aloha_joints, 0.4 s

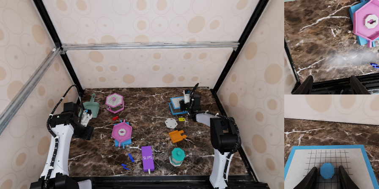R joints 5 120 74 16 -4 -3, 572 -245 85, 85 15 -51, 17 -99 0, 38. L joints 14 74 73 -76 5 23, 245 349 191, 24 -4 -97, -16 -99 0, 61. Camera -109 38 907, 67 2 -74, 2 -100 -1
[0.249, 1.294, 1.278, -1.325, 0.095, 0.396, 0.65, 0.087, 2.093, 1.293, 0.272, -0.073, -0.046, 0.40]

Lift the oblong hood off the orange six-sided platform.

[0.249, 1.294, 1.278, -1.325, 0.095, 0.396, 0.64, 0.087, 2.092, 1.299, 0.273, -0.071, -0.048, 0.40]
